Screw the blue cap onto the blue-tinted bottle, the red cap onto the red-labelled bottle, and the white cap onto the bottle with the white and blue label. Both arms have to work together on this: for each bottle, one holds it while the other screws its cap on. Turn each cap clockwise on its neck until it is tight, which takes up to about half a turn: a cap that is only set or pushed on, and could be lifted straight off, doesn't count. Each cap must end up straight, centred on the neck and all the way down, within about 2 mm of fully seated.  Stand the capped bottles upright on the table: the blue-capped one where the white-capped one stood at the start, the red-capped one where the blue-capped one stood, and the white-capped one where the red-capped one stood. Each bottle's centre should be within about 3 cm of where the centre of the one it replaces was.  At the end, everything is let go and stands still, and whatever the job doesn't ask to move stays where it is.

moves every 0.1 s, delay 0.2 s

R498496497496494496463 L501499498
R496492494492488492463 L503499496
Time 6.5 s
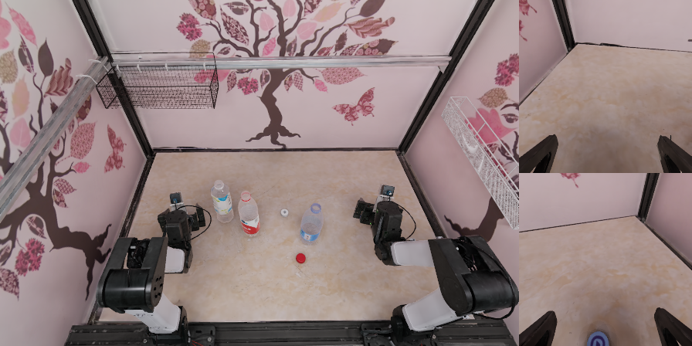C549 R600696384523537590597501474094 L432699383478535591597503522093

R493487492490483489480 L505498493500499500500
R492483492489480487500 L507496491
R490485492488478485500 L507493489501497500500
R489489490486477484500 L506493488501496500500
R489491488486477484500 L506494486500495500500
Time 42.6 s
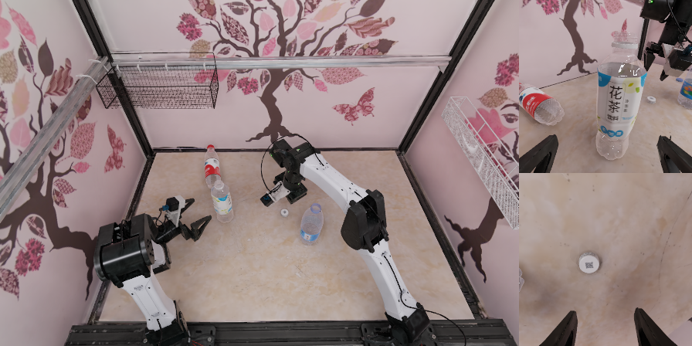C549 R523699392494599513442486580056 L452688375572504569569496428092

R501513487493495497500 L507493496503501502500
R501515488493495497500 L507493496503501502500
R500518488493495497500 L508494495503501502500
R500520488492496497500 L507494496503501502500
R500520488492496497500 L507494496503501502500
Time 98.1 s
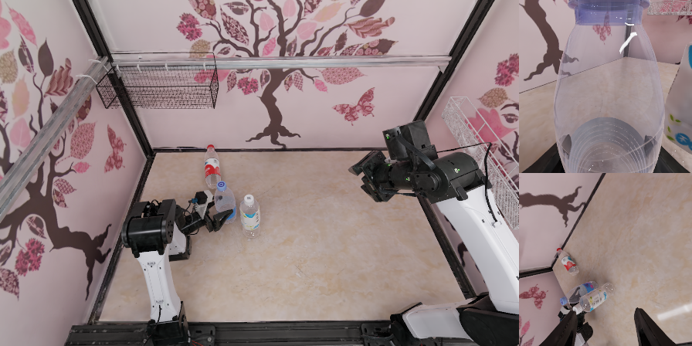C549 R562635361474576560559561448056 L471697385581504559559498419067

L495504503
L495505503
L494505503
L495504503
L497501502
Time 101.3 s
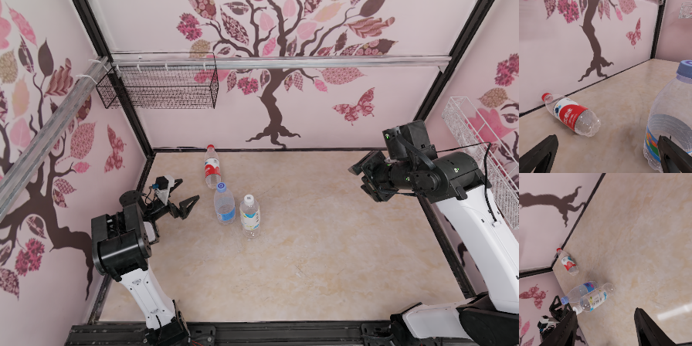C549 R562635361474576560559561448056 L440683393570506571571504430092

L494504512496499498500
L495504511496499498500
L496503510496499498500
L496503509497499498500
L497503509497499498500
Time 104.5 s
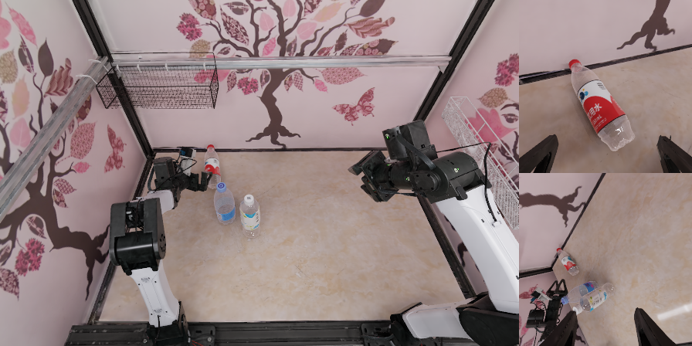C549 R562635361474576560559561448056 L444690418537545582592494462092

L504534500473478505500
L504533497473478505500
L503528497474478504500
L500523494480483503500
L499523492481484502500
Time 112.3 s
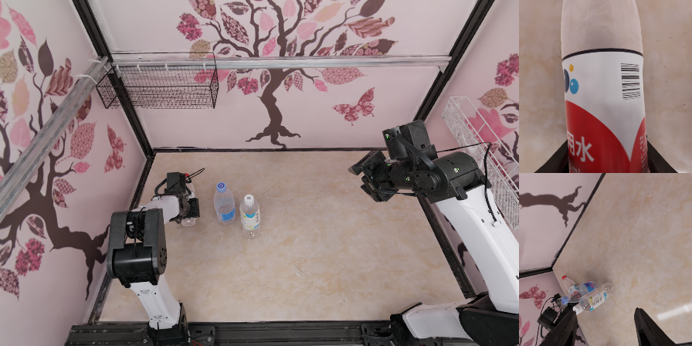C549 R562635361474576560559561448056 L432713387492589545599501515053

L500500500500499500525
hold
hold
hold
L500500505493500499500
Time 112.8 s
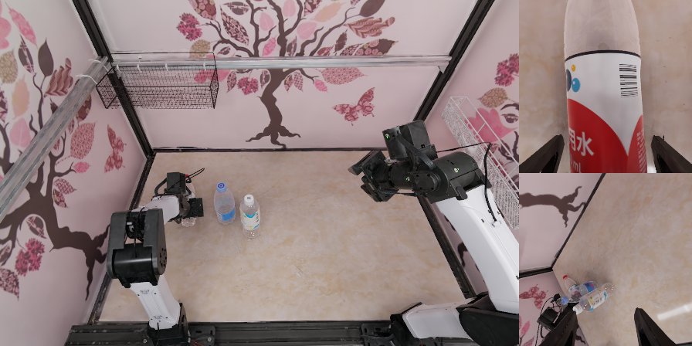C549 R562635361474576560559561448056 L432713387492589545599501515081

L499499510486500497500
L498499515480500496500
L497507511475500496500
L499516495477500496500
L500520487476500496500
L500518486477500496500
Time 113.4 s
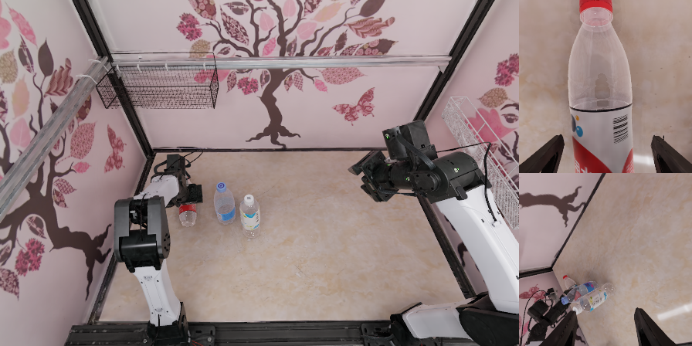C549 R562635361474576560559561448056 L431708396494592538599501516081

L499514495479500496500
L499513494484500497500
L500514491483500497500
L500515491482501497500
L499515496481501496500
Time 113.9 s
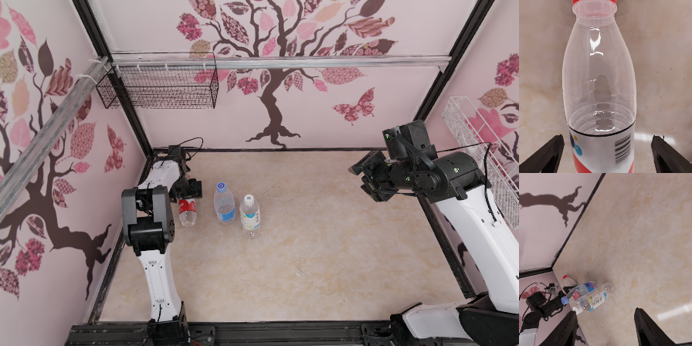C549 R562635361474576560559561448056 L431709398496598518599501516081

L499515495482500497500
L500514489485500497500
L501514485488501498500
L501513485490501498500
L500512489492501498500
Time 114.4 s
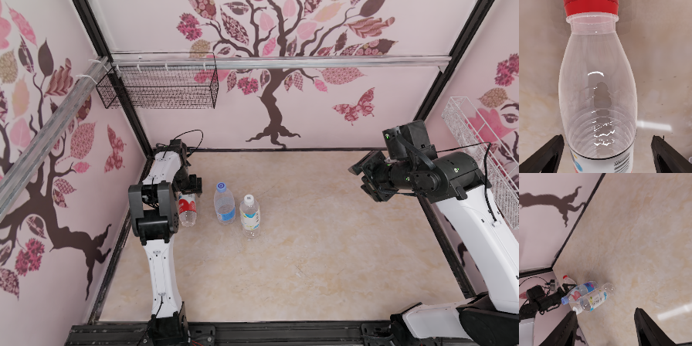C549 R562635361474576560559561448056 L430710400498600507599501516081

L500512492494501498500
L500512494495501499500
L500512495495500499500
L500508496497500499500
L500503498
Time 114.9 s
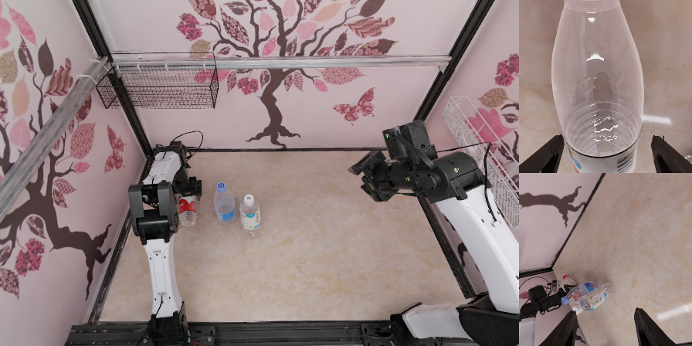C549 R562635361474576560559561448056 L431712398499600502599500516081

hold
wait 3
L499498503
L497498505500499500500
L497498506
L496500507500498500500
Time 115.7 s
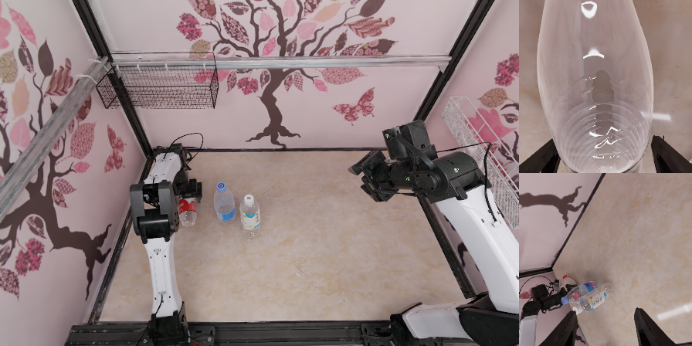C549 R562635361474576560559561448056 L431713397500600499599500516081

L496504505
L497505503
L498505502498498500460
L499504500498499500460
L500503500499499500460
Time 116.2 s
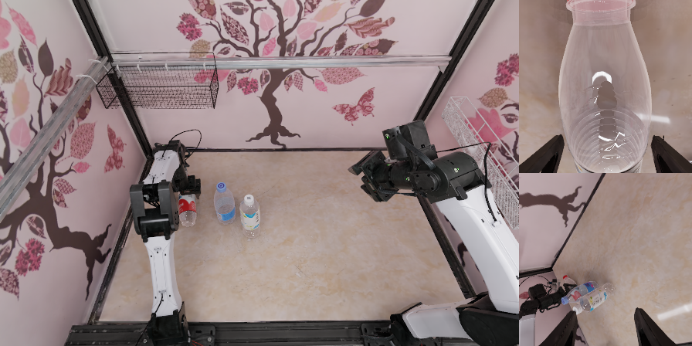C549 R562635361474576560559561448056 L429712400500600501599500517072

L500503500499499500460
L500503500499499500460
L500503500499499500460
L500503500
hold
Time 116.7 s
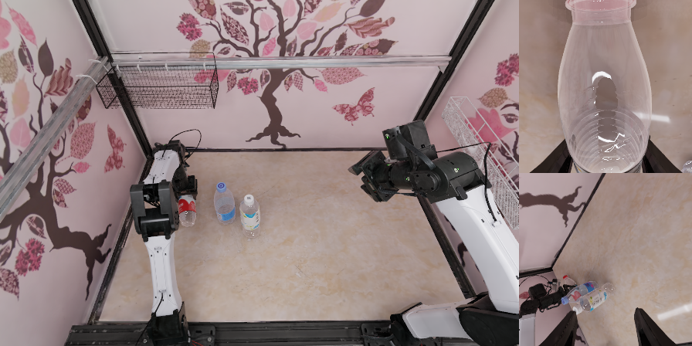C549 R562635361474576560559561448056 L429712400500600500599500517058

hold
hold
L500490500
L500480500501500501490
L504460500505503502490
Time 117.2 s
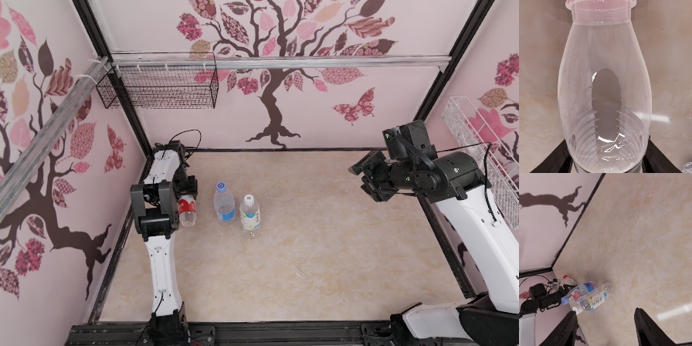C549 R562635361474576560559561448056 L429713400500600499598500518058

L507445499508505502490
L512428499514508503490
L515409502521511504490
L515423502519511504490
L518426502520513504490
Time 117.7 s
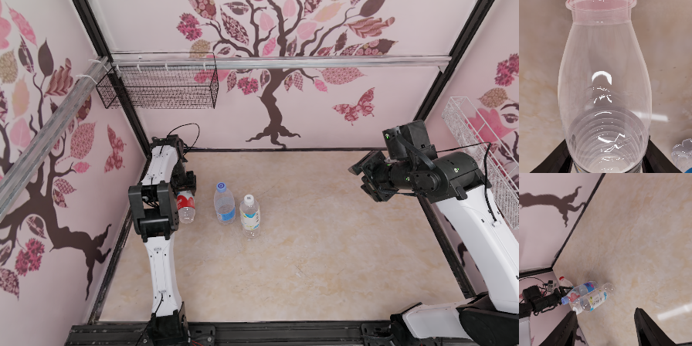C549 R562635361474576560559561448056 L430703400500600503599500517058

L519432501520514505490
L522428501523515505490
L526419501526515506490
L529416504529515506490
L531418506530515505490
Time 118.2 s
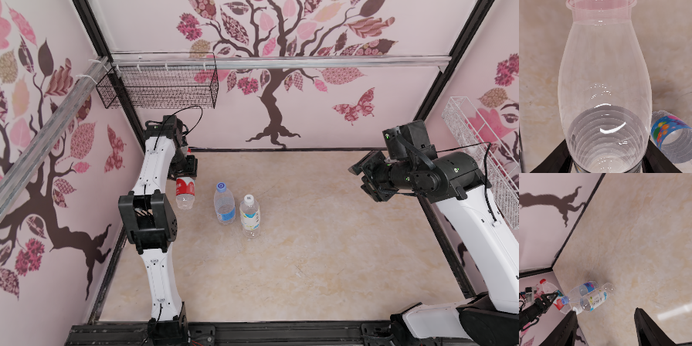C549 R562635361474576560559561448056 L436678400499597525600500504058

L534423507531514505490
L536426508532513504490
L543430508533511503490
L548433509534509501490
L549444510533507500490
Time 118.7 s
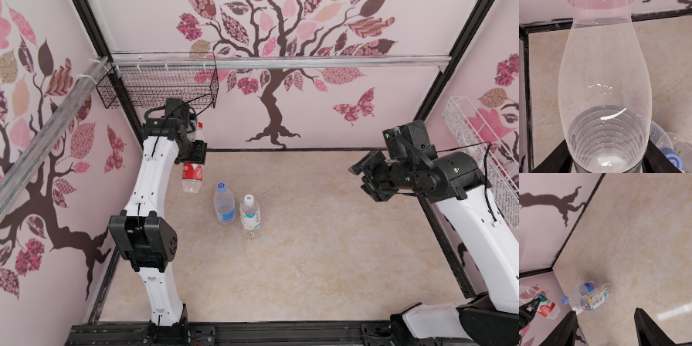C549 R562635361474576560559561448056 L449654400502585552599504489058

L547452510531505497490
L543456510530503496490
L543460510529502494490
L544462507529501493490
L546464504528501492490
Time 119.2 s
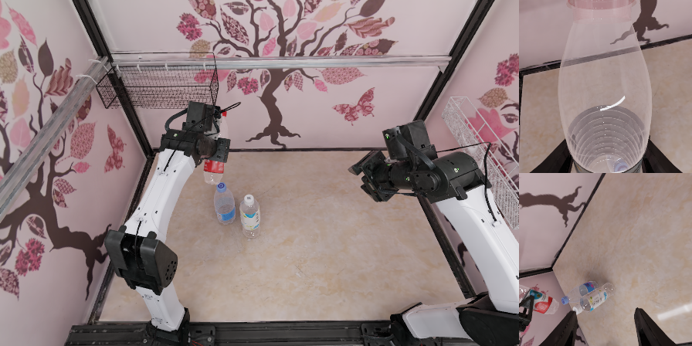C549 R562635361474576560559561448056 L468645401510570570598507479058

L532462504525500492490
L531464503525501491490
L532467500525501490490
L538473495524503490490
L534469495522503491490
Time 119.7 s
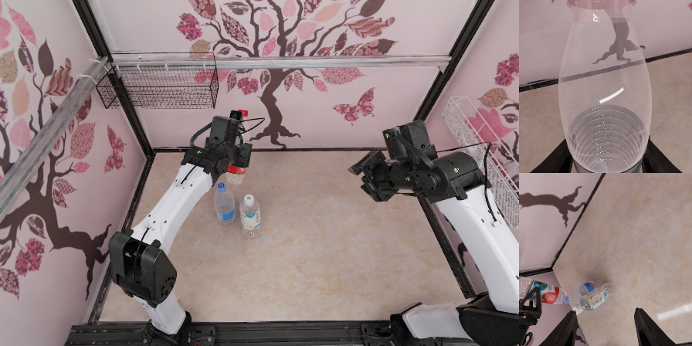C549 R562635361474576560559561448056 L484647401516558580597506476058

L532470494522503490490
L530471492522503489490
L535476488522504489490
L529472490520504489490
L528473489520505489490
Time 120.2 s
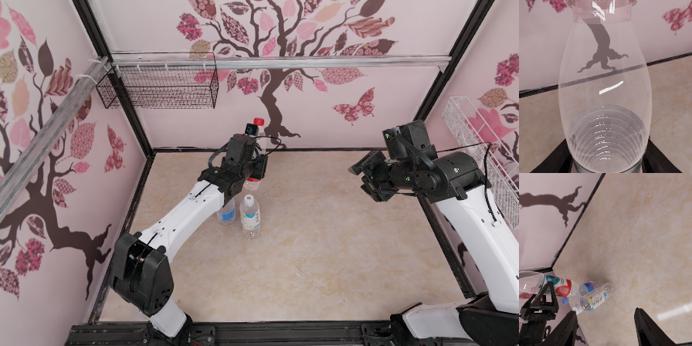C549 R562635361474576560559561448056 L497652398524549584595504470058

L527474487521505488490
L531479482521506488490
L527475485519506489490
L526473485519506488490
L525474485519506487490
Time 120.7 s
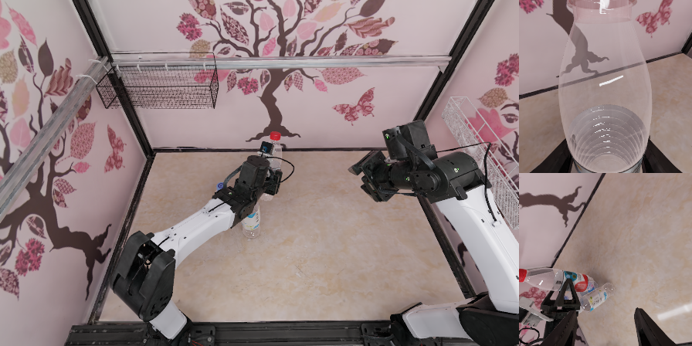C549 R562635361474576560559561448056 L509660391534541585592502462058

L529484480518508488490
L525481482516507489490
L525482483516507489490
L526487483516507489490
L531498478515509489490
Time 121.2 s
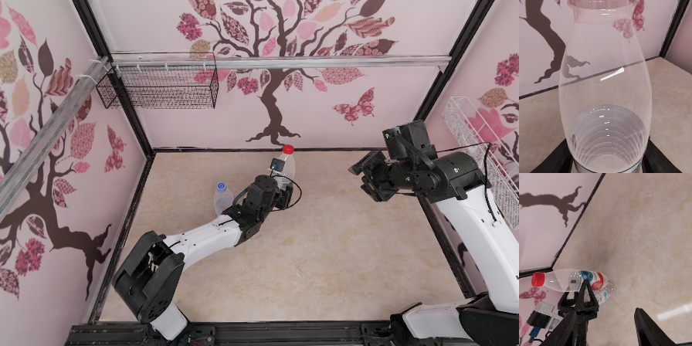C549 R562635361474576560559561448056 L519665385544531584589500454058

L525496482513507491490
L523493482514507490490
L523489480515508489490
L527496476515510489490
L522494479513508491490
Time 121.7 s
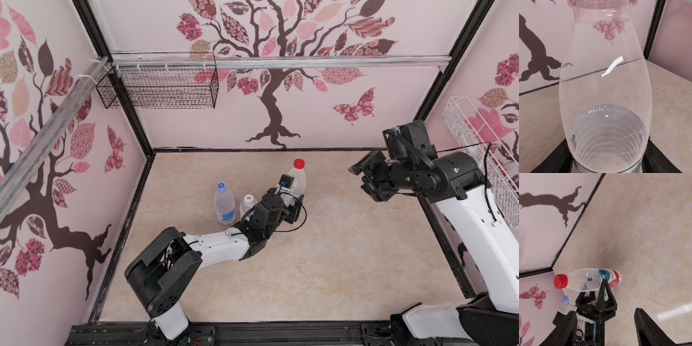C549 R562635361474576560559561448056 L527673378553523582584498446058

L521494480513508490490
L522492479514508489490
L525498476514510489490
L520496479512508490490
L515493483511507490490
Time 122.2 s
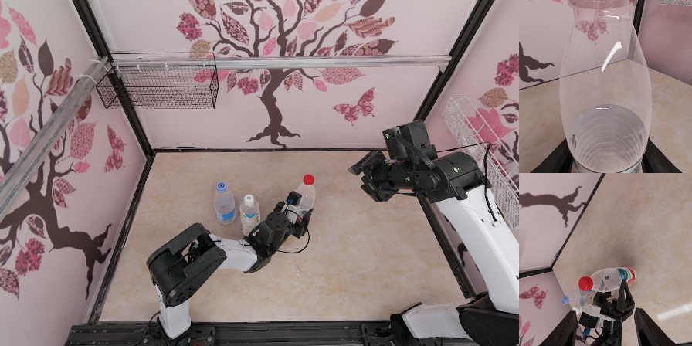C549 R562635361474576560559561448056 L536683371561517578579498439058

L511488487512505489490
L510489487511505490490
L508493486510505492490
L507489487509504492490
L505487489508504494490
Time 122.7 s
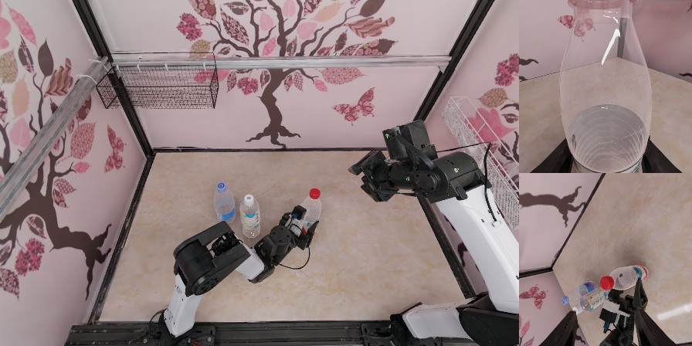C549 R562635361474576560559561448056 L540692367566512574575497434058

L504490490507503495490
L502493491506503496490
L502496491506503497490
L502498491505503498490
L502501490504503499490
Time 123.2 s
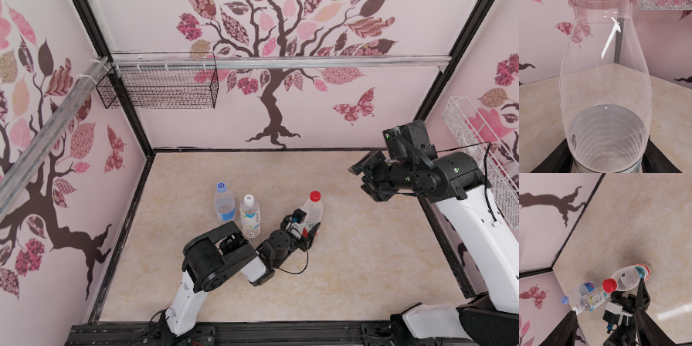C549 R562635361474576560559561448056 L542692367567506574574496433058

L502502490503502499490
L501502491503502500490
L501502491502502501490
L501502491502502501490
L501502491502502501490
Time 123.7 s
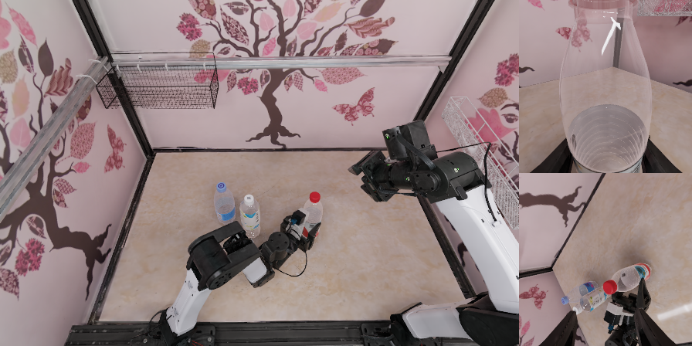C549 R562635361474576560559561448056 L542692367568502574574496432058

L501502491502502501490
L500502492
L500502495
L500502497
L500502499
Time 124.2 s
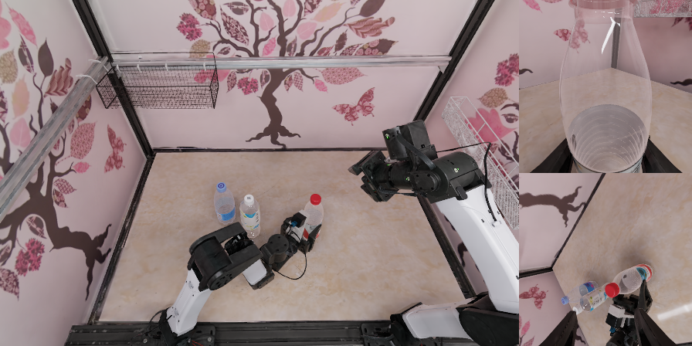C549 R562635361474576560559561448056 L542692365569501573573497431058

L500502499
L500502500
L500502500
L500502500
L500502500
L500502500
L500502500
L500502500
hold
L500502500499500501509
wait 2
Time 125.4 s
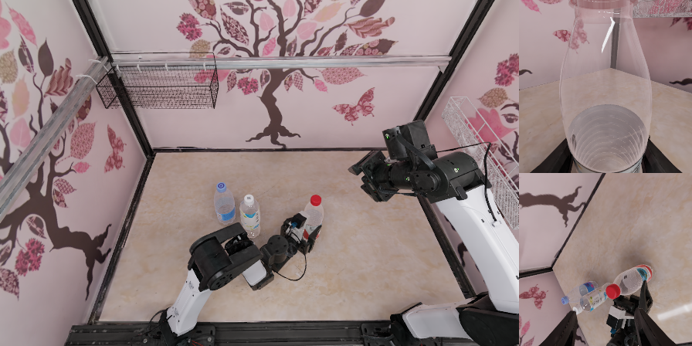C549 R562635361474576560559561448056 L542692364569501572572498431058

hold
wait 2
L500502500499500501514
hold
L500499500500500500496
L501487502503500495488
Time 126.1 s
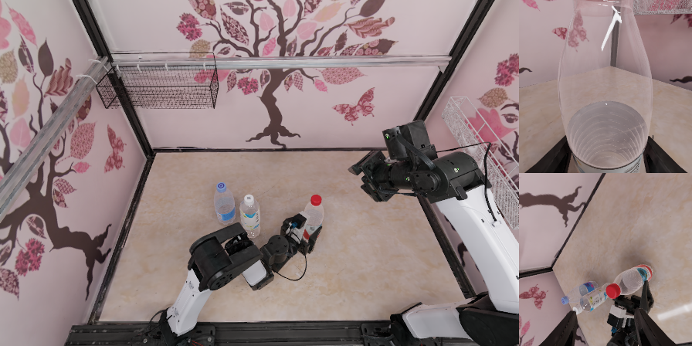C549 R562635361474576560559561448056 L542694364569505572572498431068

L502481502504500494493
L502481502505500493500
L501482502504500494500
L501484502504500495500
L501489502503500496500
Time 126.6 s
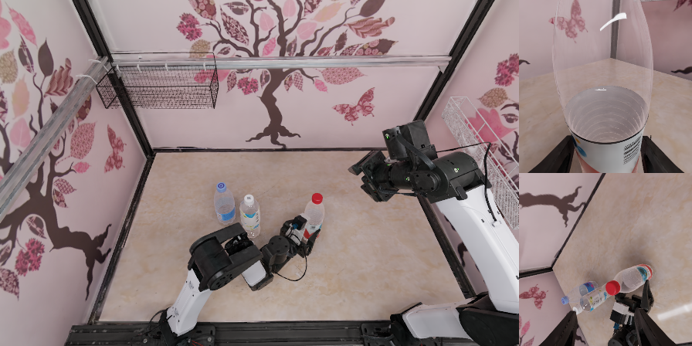C549 R562635361474576560559561448056 L542697364569508572572499431060

L501492502502499497500
L501495502
L500499502
L499502501
L499503501
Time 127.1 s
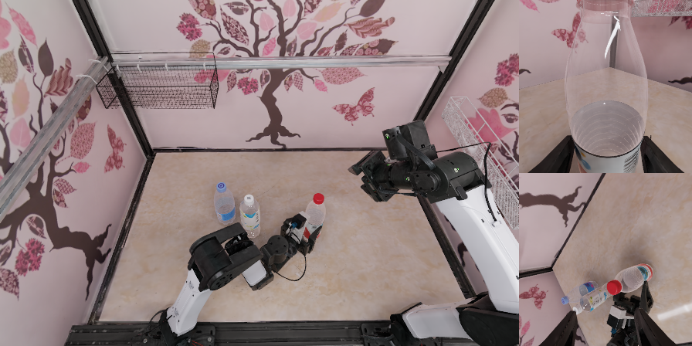C549 R562635361474576560559561448056 L542692364570501572572498430060

L499503500
L499503500
L500503500
L499503500
L499503500499500501506
L499503500499500501506
L499503500
L500503500
